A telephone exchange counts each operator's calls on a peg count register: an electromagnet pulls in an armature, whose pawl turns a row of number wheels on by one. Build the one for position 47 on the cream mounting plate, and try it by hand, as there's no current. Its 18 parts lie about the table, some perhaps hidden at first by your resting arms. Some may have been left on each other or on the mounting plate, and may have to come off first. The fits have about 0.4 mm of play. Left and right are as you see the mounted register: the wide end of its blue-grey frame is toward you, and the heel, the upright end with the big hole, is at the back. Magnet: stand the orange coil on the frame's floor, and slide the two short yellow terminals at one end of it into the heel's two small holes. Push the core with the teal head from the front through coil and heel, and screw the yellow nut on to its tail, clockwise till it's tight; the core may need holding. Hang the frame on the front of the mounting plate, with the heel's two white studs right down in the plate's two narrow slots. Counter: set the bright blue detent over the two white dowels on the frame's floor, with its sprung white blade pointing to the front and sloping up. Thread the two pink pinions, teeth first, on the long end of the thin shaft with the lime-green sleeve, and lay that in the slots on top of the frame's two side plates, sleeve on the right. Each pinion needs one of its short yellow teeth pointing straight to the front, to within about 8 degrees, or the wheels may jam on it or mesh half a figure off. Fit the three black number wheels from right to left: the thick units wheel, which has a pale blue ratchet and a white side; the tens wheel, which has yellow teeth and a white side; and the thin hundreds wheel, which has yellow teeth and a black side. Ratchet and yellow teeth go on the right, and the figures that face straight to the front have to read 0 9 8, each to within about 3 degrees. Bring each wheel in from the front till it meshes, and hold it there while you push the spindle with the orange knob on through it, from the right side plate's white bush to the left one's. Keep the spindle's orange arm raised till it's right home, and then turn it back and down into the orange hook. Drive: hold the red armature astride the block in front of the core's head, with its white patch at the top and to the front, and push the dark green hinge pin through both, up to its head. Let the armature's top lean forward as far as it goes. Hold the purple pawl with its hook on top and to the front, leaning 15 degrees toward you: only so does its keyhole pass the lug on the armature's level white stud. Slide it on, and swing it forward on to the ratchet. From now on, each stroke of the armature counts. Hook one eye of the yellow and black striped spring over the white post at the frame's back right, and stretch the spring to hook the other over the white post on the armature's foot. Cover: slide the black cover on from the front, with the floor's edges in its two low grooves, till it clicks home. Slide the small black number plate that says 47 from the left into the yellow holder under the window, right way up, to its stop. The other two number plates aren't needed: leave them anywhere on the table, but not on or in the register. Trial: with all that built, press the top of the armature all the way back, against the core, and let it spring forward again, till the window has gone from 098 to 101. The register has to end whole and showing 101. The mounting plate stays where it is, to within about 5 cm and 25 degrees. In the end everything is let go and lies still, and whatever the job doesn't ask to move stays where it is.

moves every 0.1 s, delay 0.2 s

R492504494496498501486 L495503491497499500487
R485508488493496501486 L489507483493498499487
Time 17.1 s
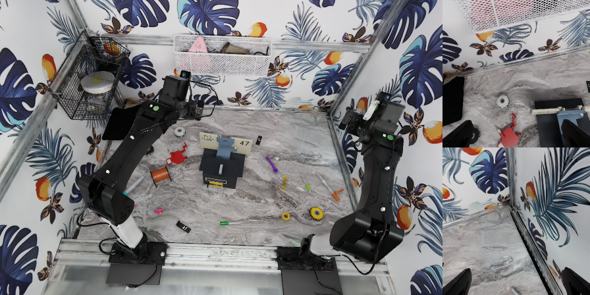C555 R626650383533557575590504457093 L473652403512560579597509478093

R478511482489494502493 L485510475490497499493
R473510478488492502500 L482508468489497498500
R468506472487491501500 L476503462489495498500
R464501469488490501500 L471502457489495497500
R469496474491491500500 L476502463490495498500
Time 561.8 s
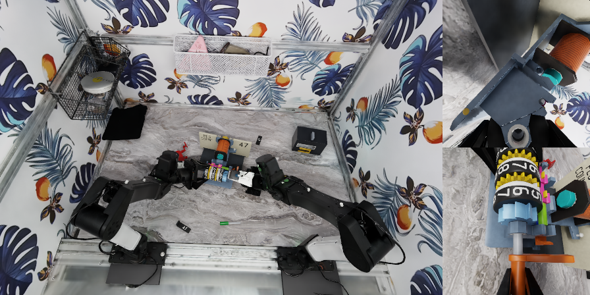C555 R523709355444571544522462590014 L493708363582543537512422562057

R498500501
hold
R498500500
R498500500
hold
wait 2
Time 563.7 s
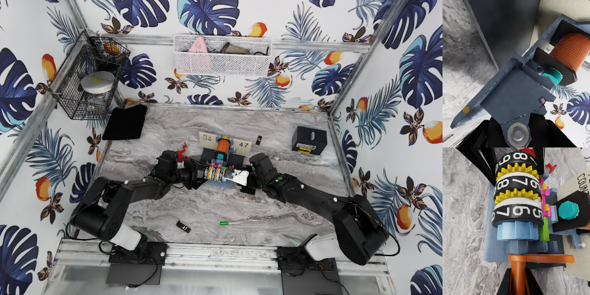C555 R519708356445571543522463590014 L493708363582543537512423562057

hold
R499501500499500501490 L501500500501501500514
R499501499 L501501499501501500510
R500502498494500502490 L497500497500501501509
R501502498490500502490 L488508500498497504500
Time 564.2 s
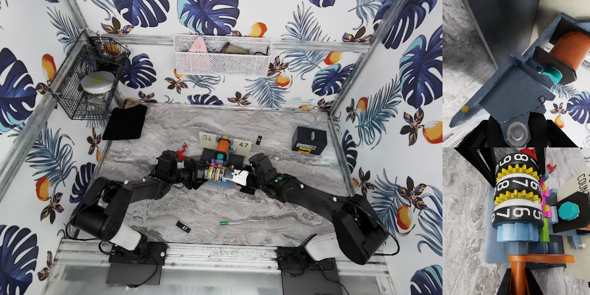C555 R519709356444571543522463590014 L495706362585539535512421560068

R501502499486500503490 L482507499497495505500
R500502498484499504490 L478509498496494506500
R500502497486499503490 L471513498494492507500
R500502497489499503490 L467520498492491508500
R501501498492500502490 L469530497488490510500
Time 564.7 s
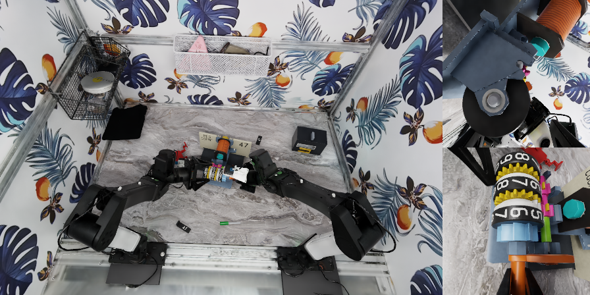C555 R519708356442575533523476594014 L494697359589532532511416553068

R501501499493500502490 L472535495486491510500
R501501498493500502490 L474536496485491510500
R501501498493500502490 L474535497485490510500
R501501498493500502490 L476534498485490510500
R501501498493500502490 L477534498486490509500
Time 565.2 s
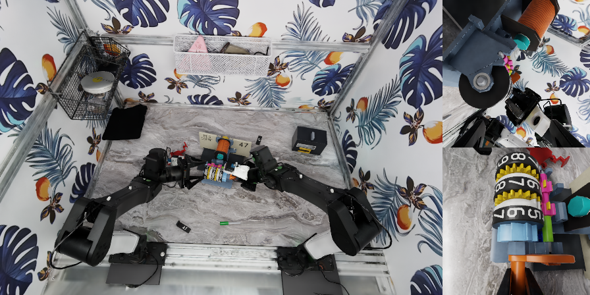C555 R519709356441576527524484596014 L489694358589531533511414550068

R501501498493500502490 L477535498486490509500
R501501500491500502490 L478535501486489509500
R501500501489501503490 L481536502486489509500
R501500501491501503490 L483536503486490509500
R501500501495501502490 L483537503486490509500
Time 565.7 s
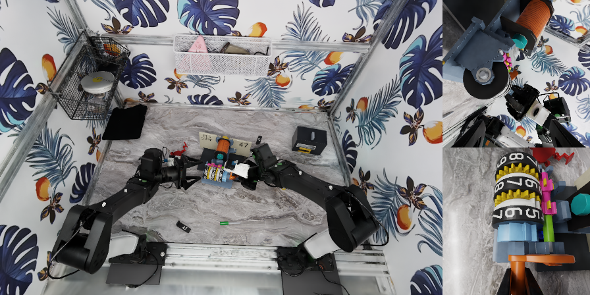C555 R519709356439577521524493597014 L487693357589530534510414550068

L483537503486490509500
L483537503485489509500
L483537503485489509500
L485535503486490508500
L488530502489492507500
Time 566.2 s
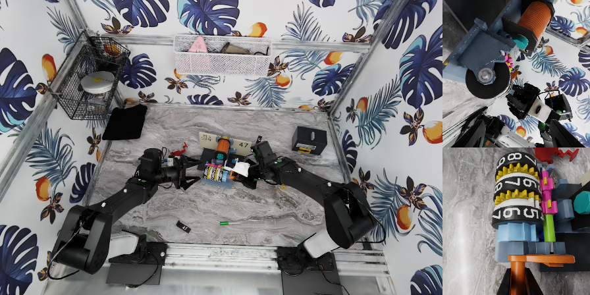C555 R519709356439577519524496597014 L486694357588532534511415552068

L491521502492494506500
L494512502495495504500
L497505502498497503500
L499501502
L500499501
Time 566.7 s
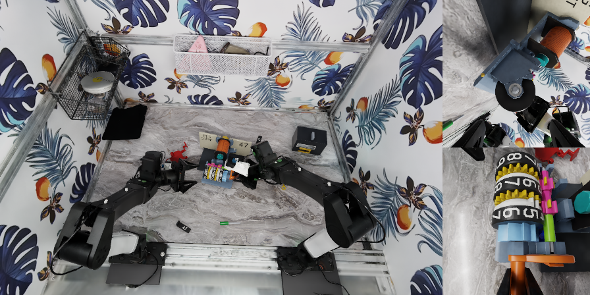C555 R519709356439577518524497597014 L483702358583542537513422561068

L501497500
L502496500
L502496500
L501496501
L501496500
L501496501
L501497501
L501497500
R499500498496500501490 L501497501
R499500497491500502490 L501497501
R499500497488500502490 L501497500
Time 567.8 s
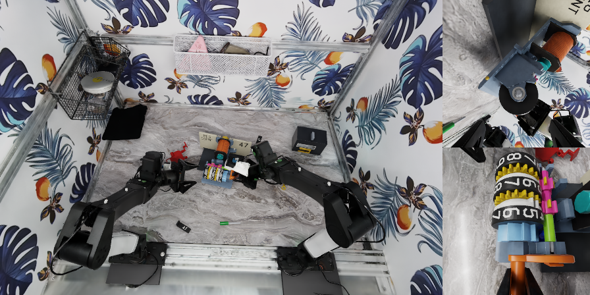C555 R519709356438577517524497597014 L482703358582543537513422562068

R499500497487500503490 L501497500
R499500497487500502490 L501498500
R499500497488500502490 L501498500
R499500497488500502490
R499500497488500502490
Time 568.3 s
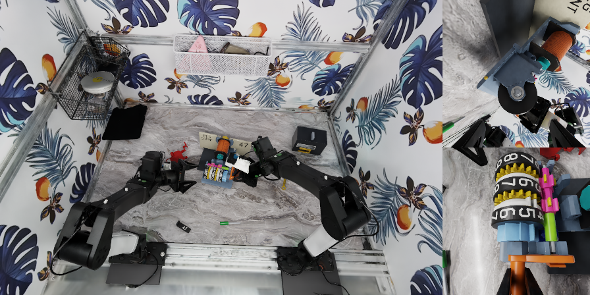C555 R519709356435576506524513596014 L482702358583543537513422561068

R500500497487500503490
R500500496485500503490
R500500497485500503490
R500500497486500503490
R500500498490500503490
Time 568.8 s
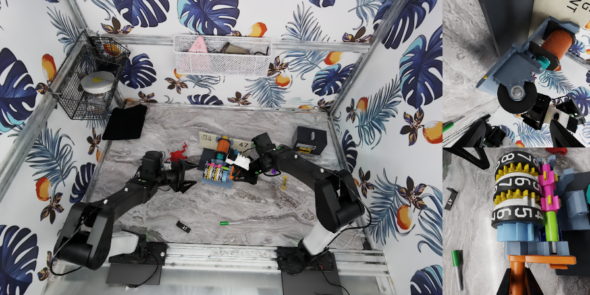C555 R518708356434575496524526594014 L482702358583542537513422561068

R500500499494500502490
R500500499496500502490
R500500499497500501490
hold
hold
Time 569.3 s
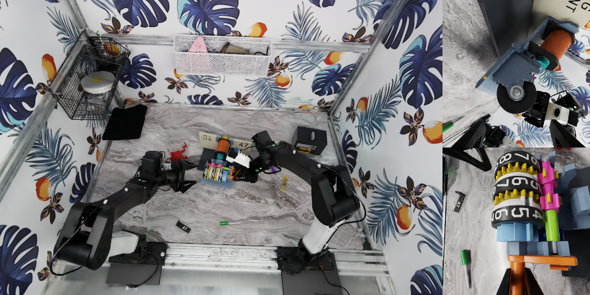C555 R519708356432573491523532592014 L482702358583542537513422561068

R499500499495500501490
R499500498492500501490
R499500498491500502490
R499500498491500502490
R499500499491500502490
R499500499491500502490
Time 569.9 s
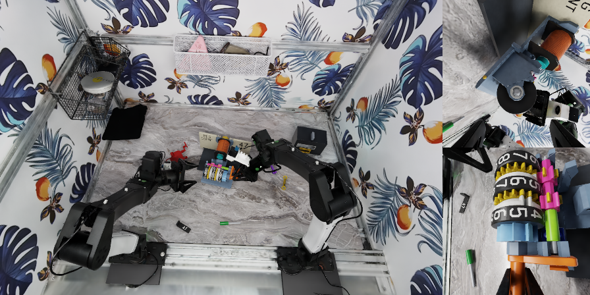C555 R518708356431571486523539589015 L482702358583542537513422561068

R499501500494500502490
R499501500497500501490
hold
hold
hold
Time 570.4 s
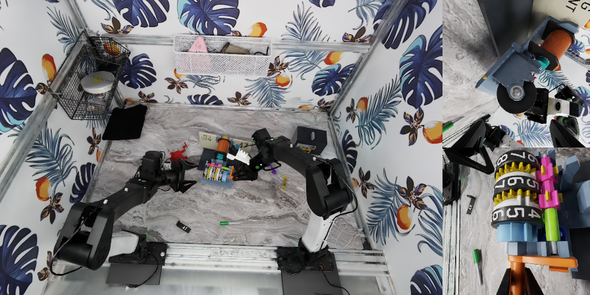C555 R518708356430569481522546586014 L482702358583542537513422561068

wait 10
R499501499499500500514 L500501499501501500500
R500501498499499500512 L500503498501502501500
R506496497498499499510 L499503497507506506476
R513488492499497499500 L497505495512511510476
R518476494500496498500 L494506495515514513488
R521467494502495499500 L492507495516515514500
R505463488505491499505 L488511494514515513500
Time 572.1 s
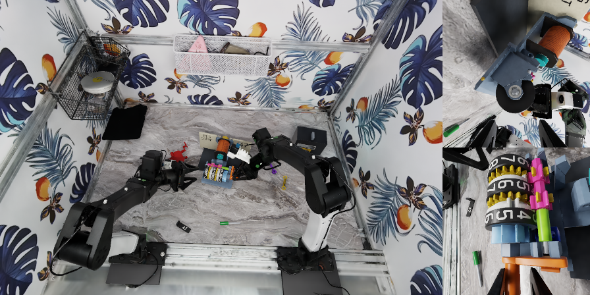C555 R520708358430569481525549584026 L482701358583543535522417551044

R487465477505487499505 L485514493512515512500
R476468469506485499500 L485517492509514510500
R471467466507484499500 L483520492508514510500
R472467467507485499500 L481521491508514510500
R476466470507487499500 L480520492508513509500
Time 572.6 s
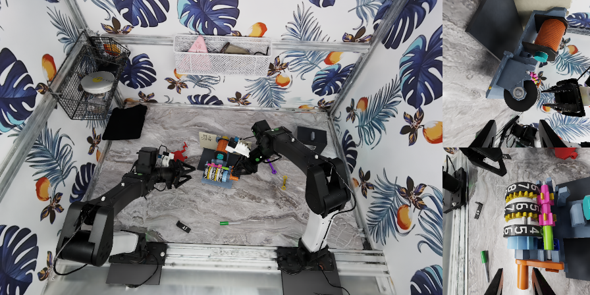C555 R514698357431569478516545588030 L477703358582548532539413530044

R475466471508487499500 L478520492508513508500
R476468471508487499500 L478521492507514508500
R476469472508487499500 L478520493507513508500
R486479477505490499500 L477520495508514509500
R497490483503494498500 L477520496509515510500
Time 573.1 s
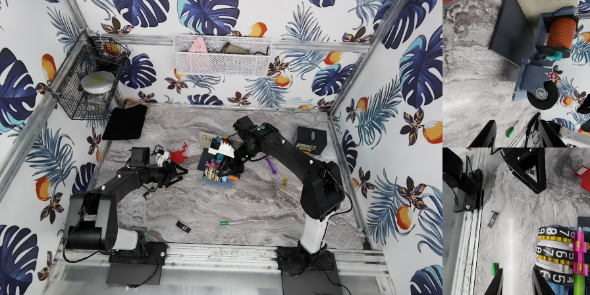C555 R500687351432569475502536593030 L467709360580553528552415513044

R506500488500496496500 L477519499510516511500
R508502489500496496500 L479518499511517511500
R507502489501496496500 L481517499511517512500
R507501489501496496500 L482517499510516513500
R507500490501496497500 L483517500510516513500
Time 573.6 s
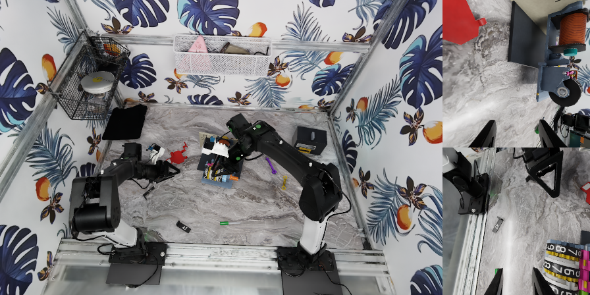C555 R497684349432569474500535594030 L458714364577558525562422489044

R506499490502496498500 L483516501510516514500
R503498492502497499500 L484516501510515514500
R502497494502498500500 L485515501510515514500
R501496496 L486515502509515513500
R502496498 L485515503509515513500
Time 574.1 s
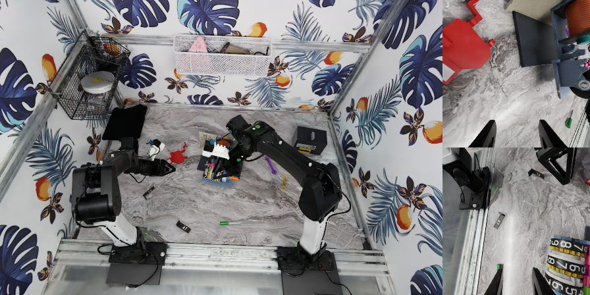C555 R498685347435571472498535594030 L453716369572565524569438463044

R501496498 L486515503509515513500
R501498499 L486515502509515514500
L486514503509515514500
L486514503509514514500
L486515504509514513500
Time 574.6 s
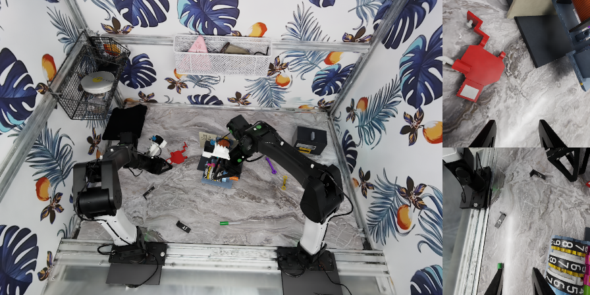C555 R499684346435571473498534594030 L448717375566571526568459440044

L486515504509514513500
L485515506509514513500
L485514506510514513500
L488513502506510510500
L489513501505509509500
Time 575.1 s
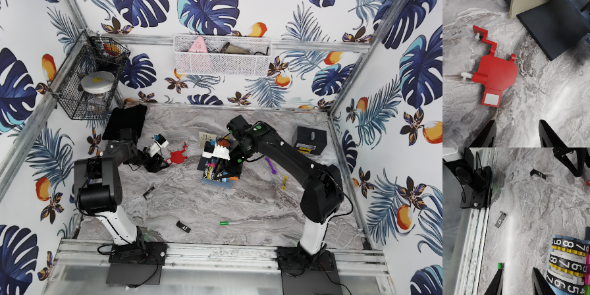C555 R499684346435571473498534594030 L444719380559576528561481423044

L490513501504508508500
L490512502504508508500
L491512500502506506500
L492512500502506506500
L491513500502506506500
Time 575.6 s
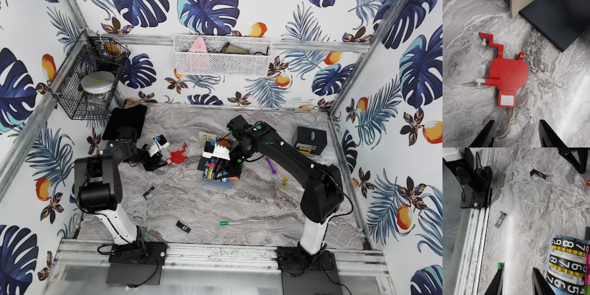C555 R499684346435571473498534594030 L442719383555577531554495416044

L491513501502506506500
L492512499500505505500
L493511497499503503500
L495511495497501502500
L496512494496500501500
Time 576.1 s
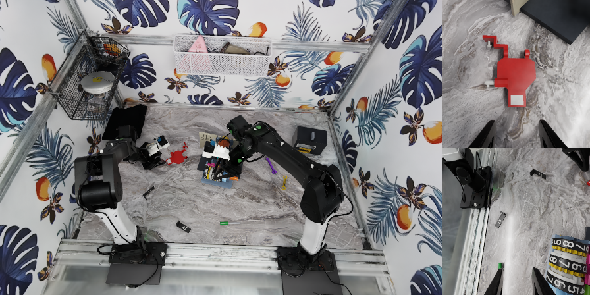C555 R499684346435571473498534594030 L440720386553578533548505412044

L497512493495500500500
L497512493495500500500
L497510493495500500500
L499507494496500500500
L500503495
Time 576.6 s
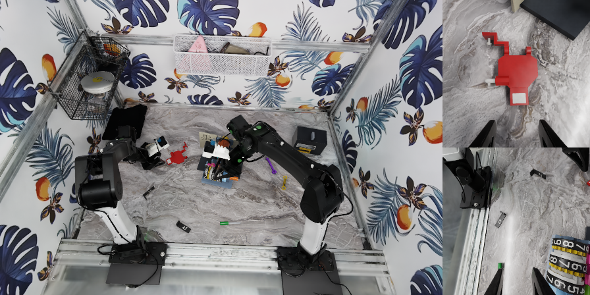C555 R499684346435571473498534594030 L439722385552579532547504412044

L500502497
L500501498
hold
hold
hold
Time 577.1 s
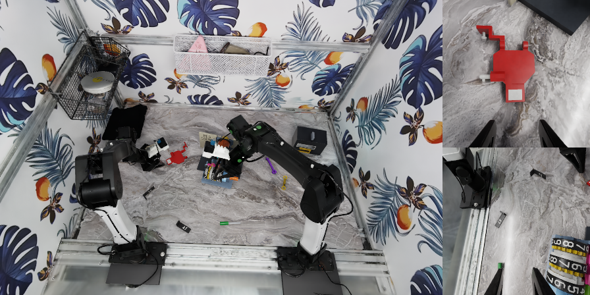C555 R499684346435571473498534594030 L439723384552580530547502412044

hold
L504506507500498503500
L508512512501496505500
L508511513501496505500
L512512511501497504500
L511513508500497503500
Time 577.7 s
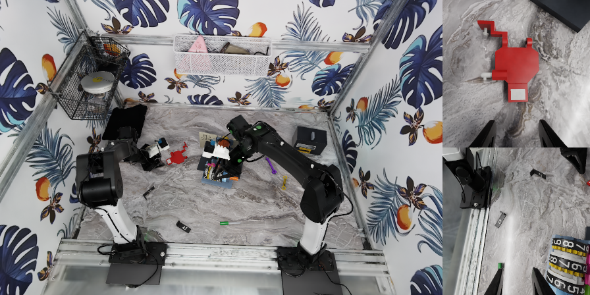C555 R499684346435571473498534594030 L440725386549582531549504413044

L512513506499498502500
L511513503
L510512502
L508510502
L509511501
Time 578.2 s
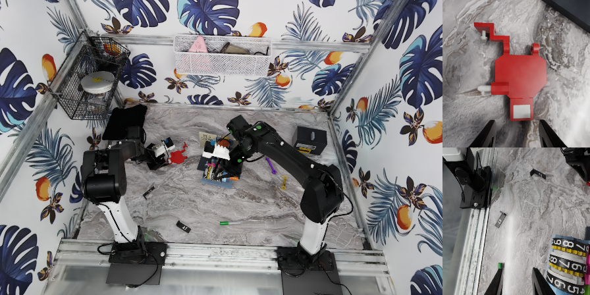C555 R499684346435571473498534594030 L442728389546583531550505413044

L509511500
L509511499
L508508499
L507506499
L506504499
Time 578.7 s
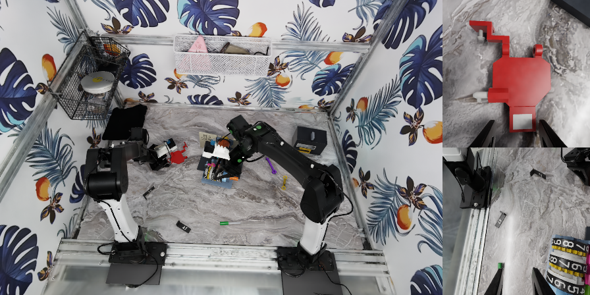C555 R499684346435571473498534594030 L444731389546583531550505414044

L505504498
L505504497
L506504497
L505503498
L503502499
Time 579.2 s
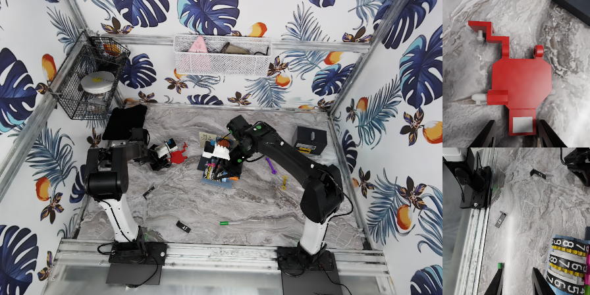C555 R499684346435571473498534594030 L445732389546583532550505414044

hold
hold
L500500500499501500470
L500500500499501500470
L500500500499501500484
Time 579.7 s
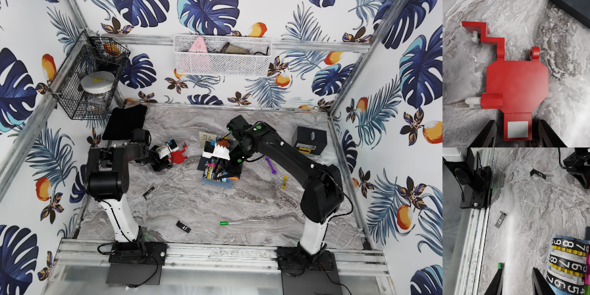C555 R499684346435571473498534594030 L445732389546583532550505414030

L500500500499501500487
L500499500499501500487
L500499500500501500487
hold
hold
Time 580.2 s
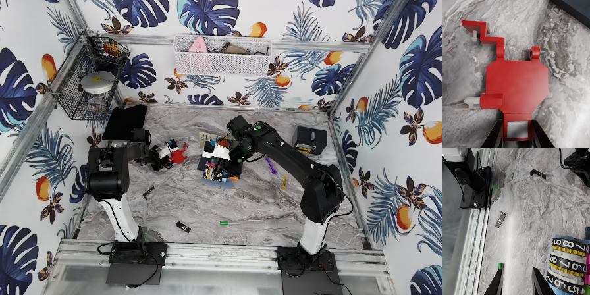C555 R499684346435571473498534594030 L445732389546583531550505414028

hold
hold
L500494497499500500490
L500487496498500500490
L500480495
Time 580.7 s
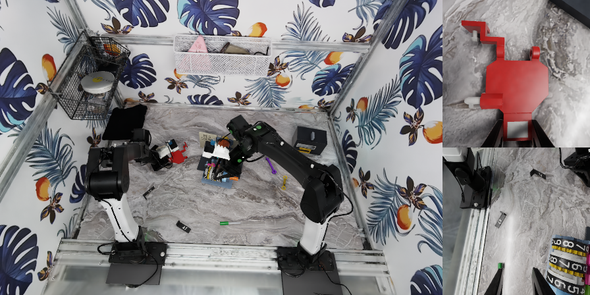C555 R499684346435571473498534594030 L445732389546583531550505413028

L500473495
L499468493503500500490
L499464493505499500490
L499470497506499501490
L499480498505500500490
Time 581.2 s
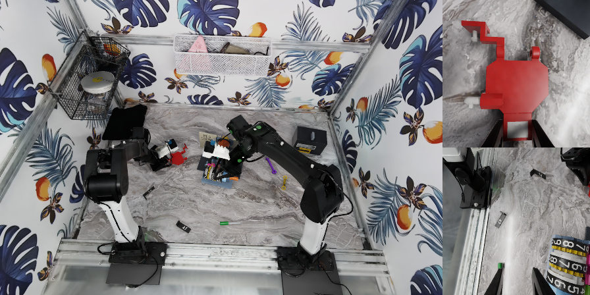C555 R499684346435571473498534594030 L446727386546584527549501413028

L499491498
L499495498
L499494499
L499494500
L499493501
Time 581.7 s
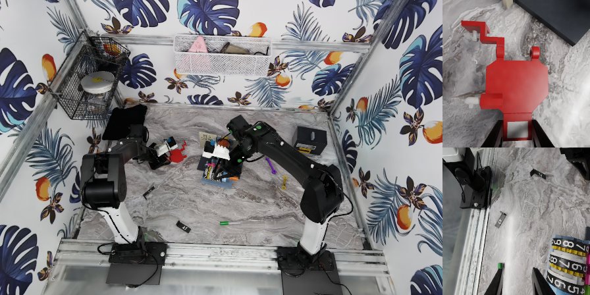C555 R499684346435571473498534594030 L446724385546584528549502413028

L499492503503499500490
L499494503
L499497503
L500500502
hold
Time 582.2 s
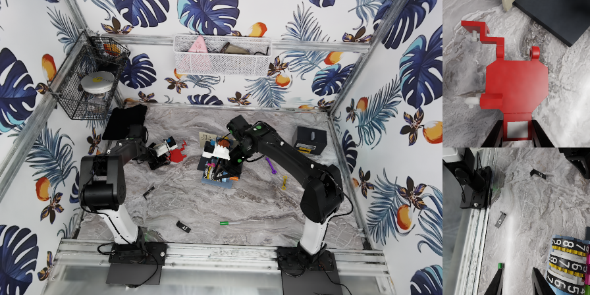C555 R499684346435571473498534594030 L446722385546583530549504413028

hold
hold
hold
hold
L501498494500503503490
L501496488501505507490
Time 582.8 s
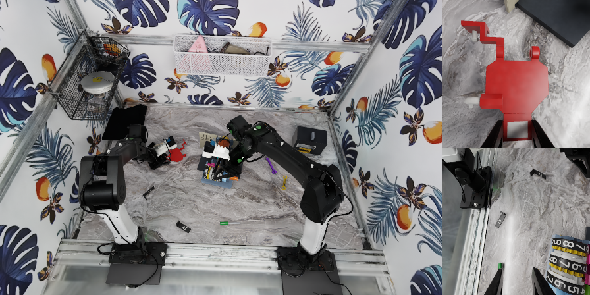C555 R499684346435571473498534594030 L446722385546583531549505413028

L501493482502508510490
L500491479502509512490
L503488474503512515490
L505487469503514517490
L505485465503516519490
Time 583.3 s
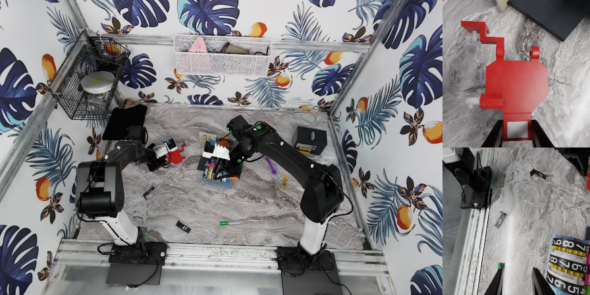C555 R499684346435571473498534594030 L445718381541586532544512411028

L504484465503516519490
L502485465503515520490
L502487463502515520490
L501487463502515521490
L500487464502515521490
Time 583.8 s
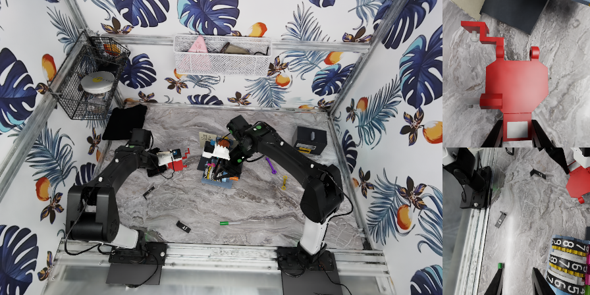C555 R499684346435571473498534594030 L449709369530589534523528407028

L498487465503514522490
L497488467503514522490
L497489469503513522490
L497490472503513522490
L497492475504513522490
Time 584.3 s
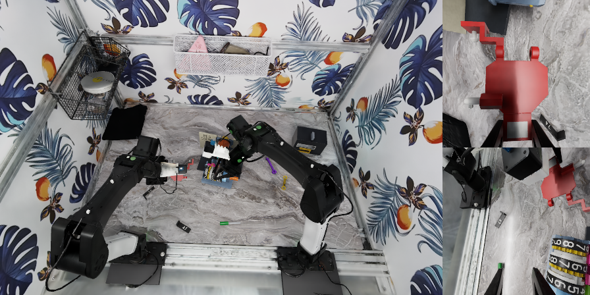C555 R499684346435571473498534594030 L451700357517591538498539408028

L496492478504512522490
L495493481505512522490
L496494483505512522490
L496494485506512522490
L497495487506512522490
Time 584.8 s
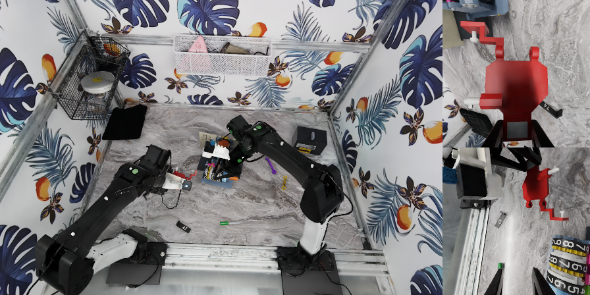C555 R499684346435571473498534594030 L454695349507589544472544415028

L496496489507512522490
R500500501501500500500 L497497491507512522490
R486503497503495500500 L497497492507512522490
R472507494506491501500 L497497494508512522490
R460509490507487501500 L497497495508512522490
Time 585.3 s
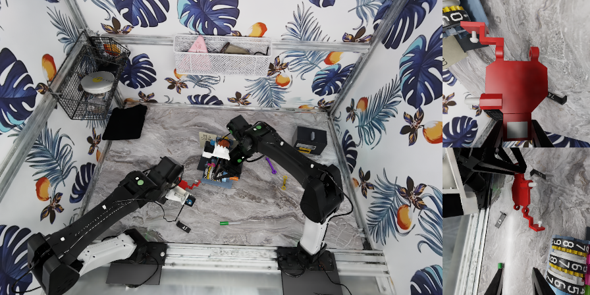C555 R499685346435571472498534594030 L458693343499586551448543427028

R458507489509486502500 L496498496508511521490
R470502495509490502500 L495497499507507517490
R477501498509492501500 L494498500506506516490
R480501500509493501500 L494498500506506515490
R479502499508493501500 L496499499505506515490
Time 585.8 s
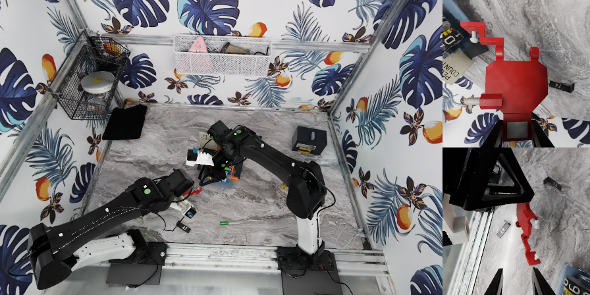C555 R485689342439571465484531594030 L460693341493581559432539439028

R482503497507494500500 L496499499505505514490
R486502498506495500500 L495499501504504512490
R492500501506497500500 L496498500505506514490
R496498502506498500500 L497498498506508517490
R498498502505499499500 L498498498506509516490
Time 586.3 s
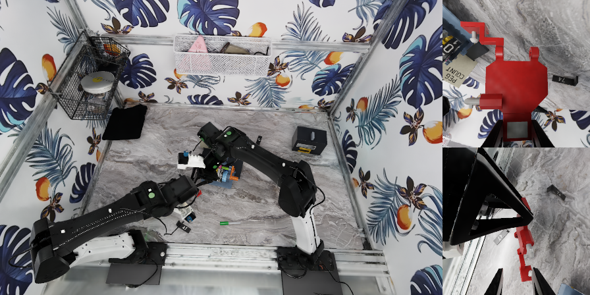C555 R478690341440571464478528593030 L461693340491578562424535445028

R498498502505499500500 L497499498506508517490
R498498502505499500500 L497498499507508517490
R498498502505498500500 L499498499507509517490
R498498501504499500500 L496498500506506514490
R498498501503499500500 L494497502505503510490
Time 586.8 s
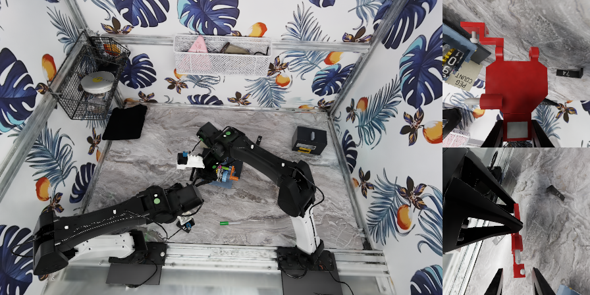C555 R478690341440572465477527594030 L464693337490573567414528457028

L494496503504501508490
L494497503503501508490
L494497503503501507490
L495497503503501507490
L495497502503501506490
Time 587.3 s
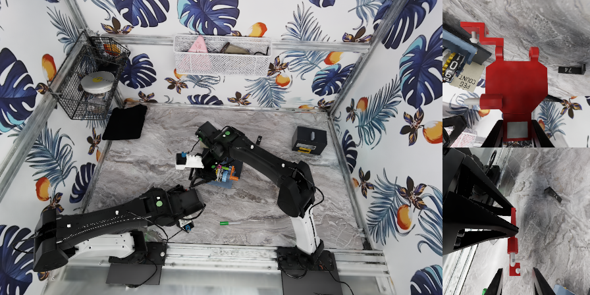C555 R478689341440573467477523594030 L464693337489572569412526459028

L497498501502501504490
L498498501
hold
hold
hold
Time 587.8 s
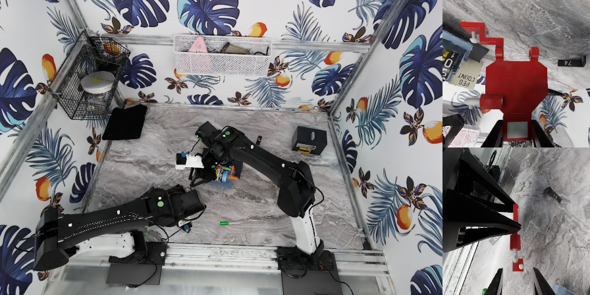C555 R478689341440573467476523594030 L462692338486569571411522461028

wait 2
R493506497
R487511495500501499500
R483515493
R486514495
R490513497
R494512498
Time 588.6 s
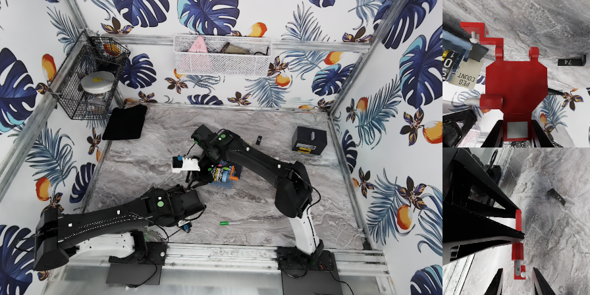C555 R474692339441574466475524594030 L462692338486569571411522461028

R495513497
R496512496
R496511496
R496512496
R497513496499501498500
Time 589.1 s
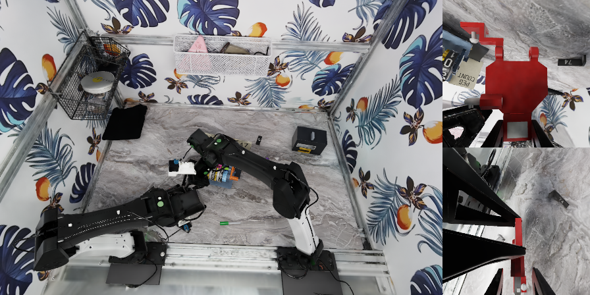C555 R471695338441573467476523594030 L462692338486569571411522461028

R497512497
R499510498
R500508499
R501506499
R501506499
